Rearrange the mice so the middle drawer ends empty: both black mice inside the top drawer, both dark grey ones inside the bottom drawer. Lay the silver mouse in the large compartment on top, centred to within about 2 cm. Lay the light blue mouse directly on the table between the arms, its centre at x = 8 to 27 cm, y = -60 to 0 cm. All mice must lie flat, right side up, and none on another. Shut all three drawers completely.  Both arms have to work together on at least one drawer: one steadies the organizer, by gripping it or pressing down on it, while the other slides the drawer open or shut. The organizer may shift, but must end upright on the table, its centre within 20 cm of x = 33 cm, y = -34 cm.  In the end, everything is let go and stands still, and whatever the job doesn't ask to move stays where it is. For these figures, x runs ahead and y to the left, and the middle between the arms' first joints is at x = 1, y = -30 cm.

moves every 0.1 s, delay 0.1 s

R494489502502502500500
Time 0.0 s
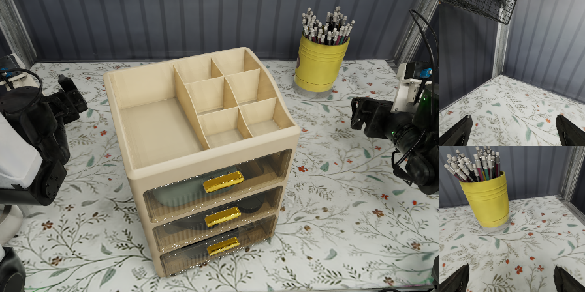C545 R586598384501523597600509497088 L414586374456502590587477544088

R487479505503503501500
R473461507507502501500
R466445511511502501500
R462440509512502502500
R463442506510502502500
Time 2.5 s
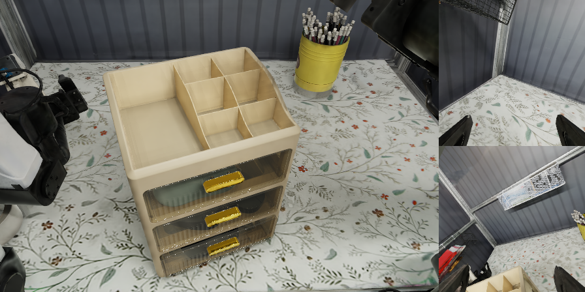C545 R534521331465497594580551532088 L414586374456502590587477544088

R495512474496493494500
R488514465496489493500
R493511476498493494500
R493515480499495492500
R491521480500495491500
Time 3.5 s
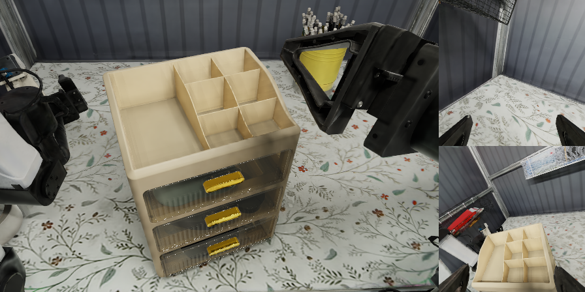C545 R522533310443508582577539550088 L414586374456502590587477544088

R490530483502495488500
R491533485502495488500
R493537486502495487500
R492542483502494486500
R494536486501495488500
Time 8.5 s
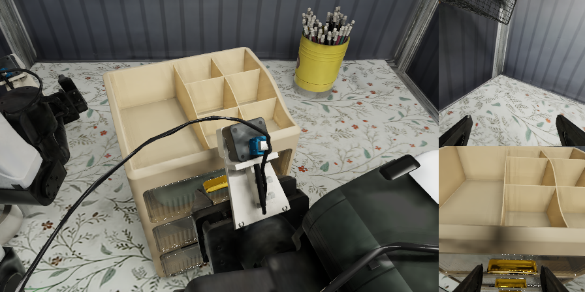C545 R504574309466533588593496537059 L414586374456502590587477544088

R500498501
R500499501501500500482
R500500500501500500482
R500500500500500500490
R500500500500500500491
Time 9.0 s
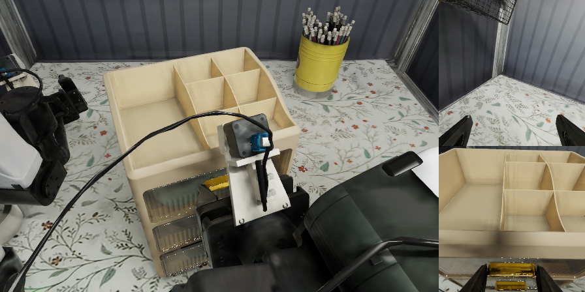C545 R504573310466532588593497537050 L414586374456502590587477544088

R500500500500500500491
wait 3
R492502505499496500490
R483503511498492501490
R480502522498490501490
R477501532498490501490
R474505536498489499490
R473510537498488497490
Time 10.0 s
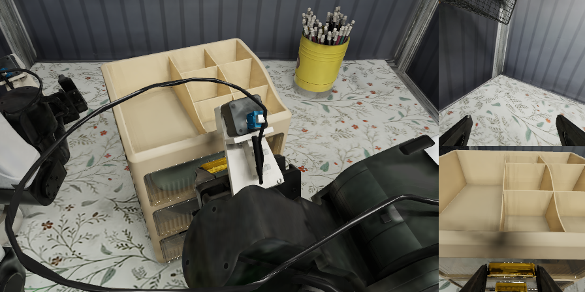C545 R502573316462531587591497540050 L414586374456502590587477544088

R471507536499487498490
R470504535499486499490
R469503534499485499490
R468502534499485499490
R468503533499485499490
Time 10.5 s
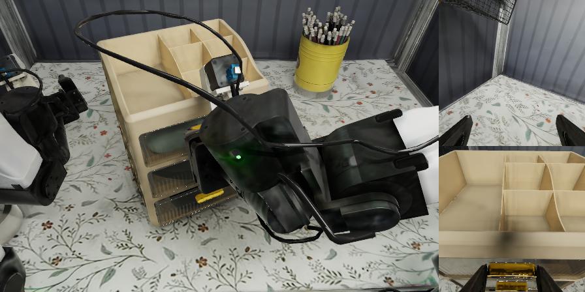C545 R497573335458531585589498545050 L414586374456502590587477544088

R469503530499486499490
R472504522499487499490
R477503517499488499490
R480504513499489499490
R482503513499491498490
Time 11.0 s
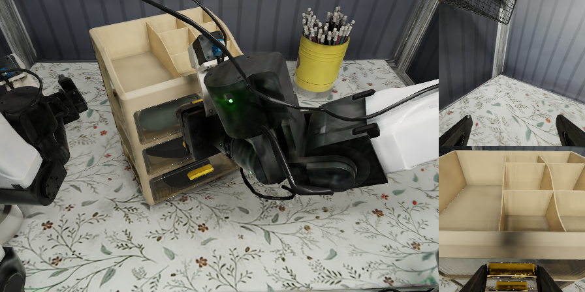C545 R492573347453531583587498550050 L414586374456502590587477544088

R483503512499492498490
R485503510499493498490
R487503509499494499490
R487502509500495499490
R488502510500495499490
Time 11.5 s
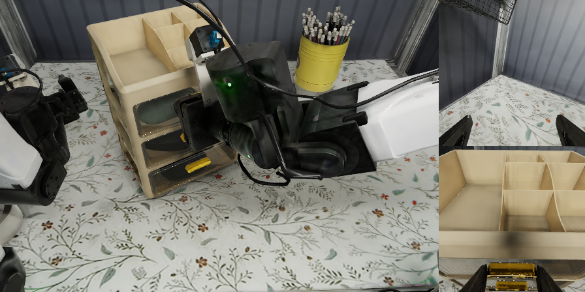C545 R491573351451532581585498552050 L414586374456502590587477544088

R489502512500496498490
R489502509500496498490
R490502507500497499490
R491502505500497499490
R491502504500497499490
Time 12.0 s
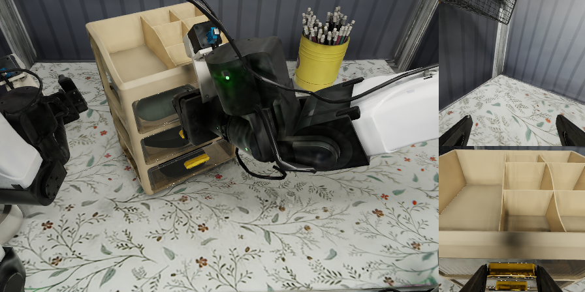C545 R490573353450532581585498553050 L414586374456502590587477544088

R491502504500497499490
R491502504500497499490
R492502503500497499490
R493502501500497499490
R495502498500497499490
R496502498500497499490
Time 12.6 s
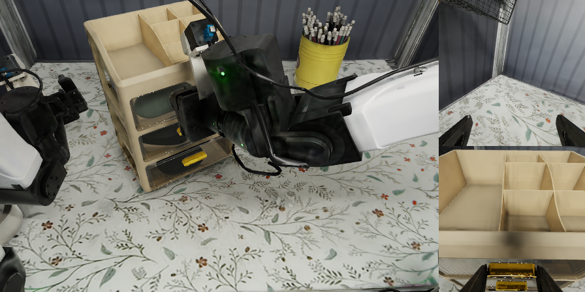C545 R489573355450532581585498553050 L414586374456502590587477544088

R496502498
R497502498
R497502498
R498502497
R498502497
R498502498
R498502498
R499502499
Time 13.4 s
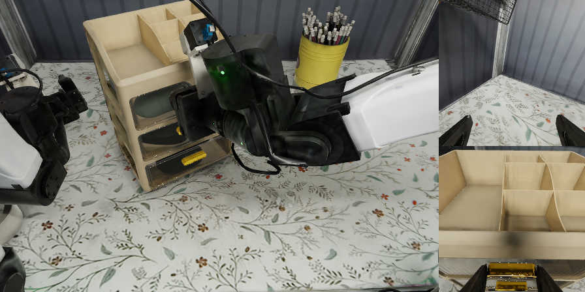C545 R488573355450531581584498553050 L414586374456502590587477544088

R500502499
R500502499
R500502499
R500502499
R500502499
R500502499
R500502499
R500502499
R504504496499501498490 L503491509497505504500
R508506494498502498490 L505482518493510508500
R513507488498503497490 L507467522493513512500
R518507482498504497490 L507458523494515514500
R521507478498504497490 L509466520491515514500
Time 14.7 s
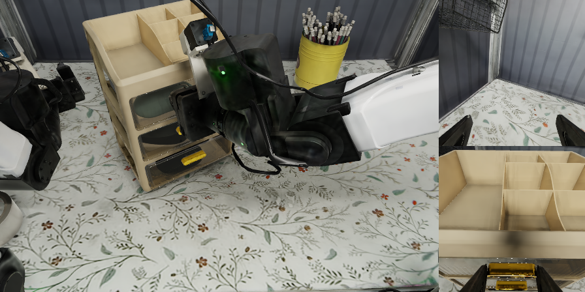C545 R489573355450531581584498554050 L414578378462501592591482538088

R526508472498504497490 L511471515488516515500
R529508468498505497490 L513470511488517515500
R529508468498505497490 L513471507489516514500
R530507468499505497490 L515469501490516515500
R530507468499505497490 L518470497489517515500
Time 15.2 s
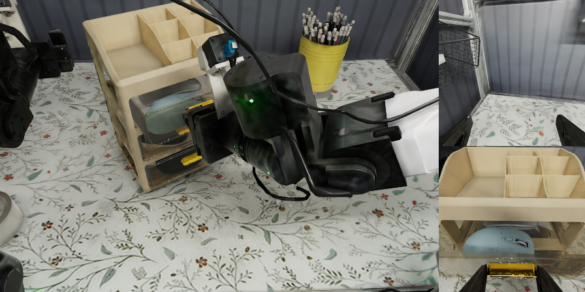C545 R495573344450531581585498553050 L417562382477503597597499523088

R528507472499505497490 L517473494490515514500
R525506476499504497490 L519471489490515514500
R522505479499504497490 L521472484490516515500
R520505482500503497490 L519477483491515513500
R518504485500503498490 L521476478492515513500
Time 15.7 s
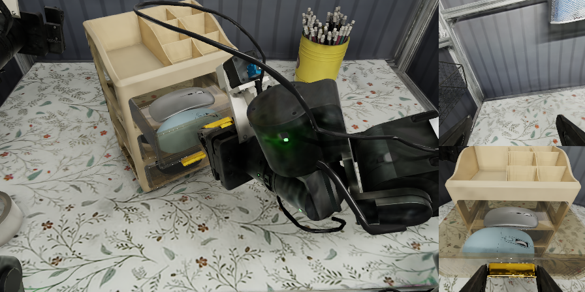C545 R501573335450531581585498553050 L422550380492510599599514507088

R516504488 L524479475491516514500
R514504490500502498490 L524481475492515513500
R512503493 L526480471492515513500
R510503495 L528484467492516513500
R509503495 L525488470492515512500
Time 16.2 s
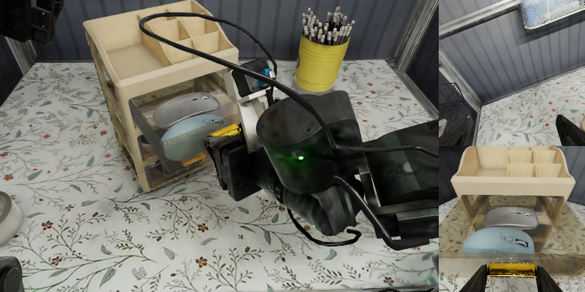C545 R503573331451531581585498553050 L430539371507518598595529488088

R511504495499501498523 L528490466492516513500
R512505496499502497523 L530493464491517513500
R512503497499503499516 L527496467492515512500
R514496494498502502500 L527497464492516513500
R516493486497500503500 L528500461491517514500
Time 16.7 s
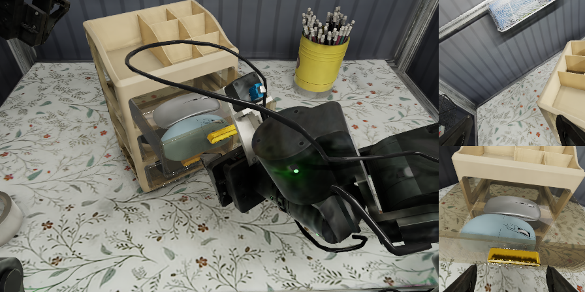C545 R504577329451536579582488556071 L440535360521529593587539469088

R515491486497500505500 L524501467493515511500
R527490498494498505500 L522503467492515512500
R538492510491496504500 L521508467491516513500
R537492513491497504500 L519506472492514511500
R533485513492495506500 L518506472493514511500
